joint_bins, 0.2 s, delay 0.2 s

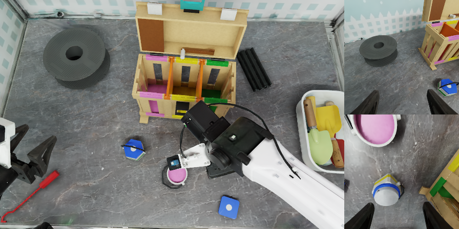R joints 44 95 72 -61 5 -64, 240 -93 101, 13 1 -99, 95 29 13, 71. L joints 31 36 32 -32 45 28, 245 311 205, 86 -31 -41, -34 -94 0, 66. Camera 122 1 729, 33 2 -94, 3 -100 -1

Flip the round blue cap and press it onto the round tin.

124 127 127 126 127 121 208 128 128 128 128 128 128 189
